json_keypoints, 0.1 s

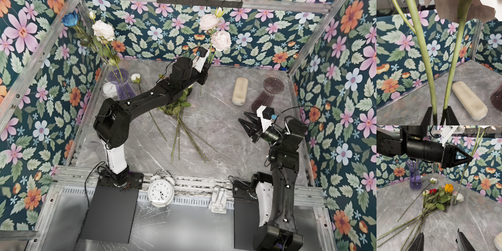R 219 -199 278, 61 78 -11, 79 -62 0, 35. L 460 -45 299, 79 -58 -17, -60 -80 -4, 15. Camera -183 -6 946, 46 3 -89, 8 -100 1
{"right": {"points": [145.3, -292.7, 290.2, 196.8, -181.6, 277.7, 240.4, -215.6, 277.4]}, "left": {"points": [365.2, 25.3, 320.2, 449.9, -58.8, 298.7, 471.0, -30.5, 300.1]}}

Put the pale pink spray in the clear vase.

{"right": {"points": [145.5, -292.9, 290.4, 197.2, -181.9, 277.7, 240.0, -215.2, 277.4]}, "left": {"points": [373.4, 17.9, 275.5, 462.3, -60.0, 252.3, 474.3, -44.0, 253.0]}}
